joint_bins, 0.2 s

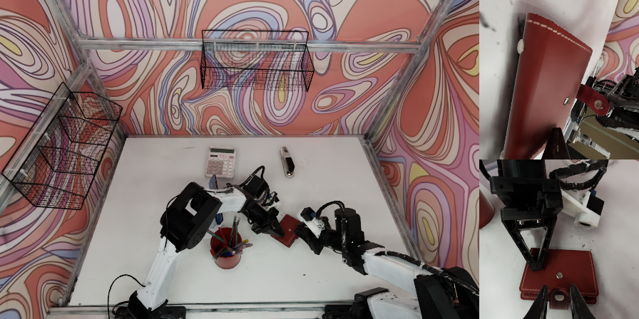R joints 14 70 15 14 -31 -26, 253 -154 66, 50 65 -57, 80 -60 1, 21. L joints -40 131 82 -23 58 -33, 255 -99 31, -41 -76 -50, -7 -52 85, 0. Camera -115 59 891, 63 -2 -77, -1 -100 1

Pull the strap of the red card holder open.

122 126 122 134 121 125 48 128 128 128 127 128 128 0
